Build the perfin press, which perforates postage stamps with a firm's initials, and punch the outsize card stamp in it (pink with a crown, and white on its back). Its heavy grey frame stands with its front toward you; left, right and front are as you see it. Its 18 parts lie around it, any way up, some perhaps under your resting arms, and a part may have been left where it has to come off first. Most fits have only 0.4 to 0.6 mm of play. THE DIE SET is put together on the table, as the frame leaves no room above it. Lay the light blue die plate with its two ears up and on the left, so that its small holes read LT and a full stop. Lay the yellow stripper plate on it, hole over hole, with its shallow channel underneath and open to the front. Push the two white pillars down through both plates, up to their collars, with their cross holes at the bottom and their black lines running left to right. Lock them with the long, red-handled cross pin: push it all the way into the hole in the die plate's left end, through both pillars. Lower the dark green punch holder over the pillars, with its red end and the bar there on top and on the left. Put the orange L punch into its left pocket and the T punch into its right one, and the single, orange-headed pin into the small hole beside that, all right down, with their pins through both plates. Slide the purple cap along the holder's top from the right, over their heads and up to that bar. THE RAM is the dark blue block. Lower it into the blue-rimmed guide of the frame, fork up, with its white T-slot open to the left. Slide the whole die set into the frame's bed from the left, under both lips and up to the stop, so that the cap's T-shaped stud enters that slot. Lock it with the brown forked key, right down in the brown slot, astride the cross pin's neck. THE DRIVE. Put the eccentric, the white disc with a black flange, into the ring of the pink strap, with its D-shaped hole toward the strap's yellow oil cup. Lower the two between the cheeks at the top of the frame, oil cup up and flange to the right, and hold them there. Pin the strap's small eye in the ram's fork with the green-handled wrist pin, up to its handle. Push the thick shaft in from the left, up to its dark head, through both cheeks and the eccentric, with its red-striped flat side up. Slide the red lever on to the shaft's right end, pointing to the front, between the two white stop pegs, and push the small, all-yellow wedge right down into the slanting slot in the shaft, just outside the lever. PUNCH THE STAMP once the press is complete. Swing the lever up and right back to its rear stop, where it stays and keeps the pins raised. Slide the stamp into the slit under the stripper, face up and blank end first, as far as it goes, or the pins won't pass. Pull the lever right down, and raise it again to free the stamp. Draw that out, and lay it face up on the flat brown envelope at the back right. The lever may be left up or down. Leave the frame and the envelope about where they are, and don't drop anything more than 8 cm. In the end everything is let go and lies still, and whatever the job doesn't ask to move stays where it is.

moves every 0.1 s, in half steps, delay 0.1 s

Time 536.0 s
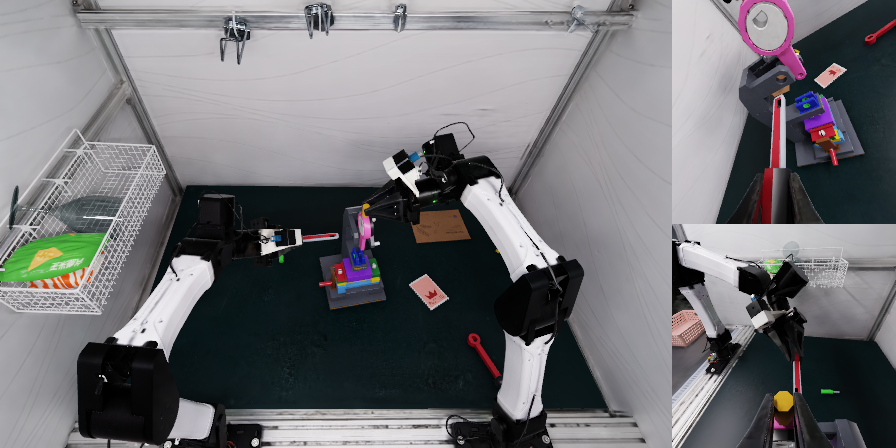C550 R514635371403517481481502598014 L481660369582541540511558419022

R500510525
R501510522
R502510520
R501508515
R502504513
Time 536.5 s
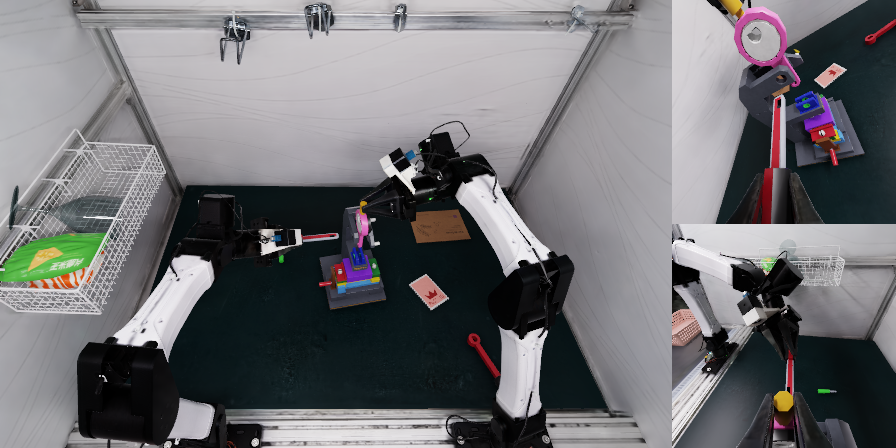C550 R514637374403517481481502598014 L481660369582541540511558419022

R502502511
R503502510
R503502510
R503502510
R503502510
